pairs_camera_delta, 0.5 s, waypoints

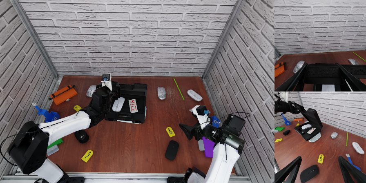R 238 134 718, -57 -31 76, 79 -46 40, 91. L -143 -42 832, 6 -66 75, 100 7 -2, 72. Camera 881, 2 -63 -77

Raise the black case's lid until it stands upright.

R: rotation rx=+0.1 ry=+0.0 rz=+0.0 grip=+1 | L: position x=+0 y=-39 z=+23 rotation rx=-19.0 ry=-0.7 rz=+0.3 grip=-10
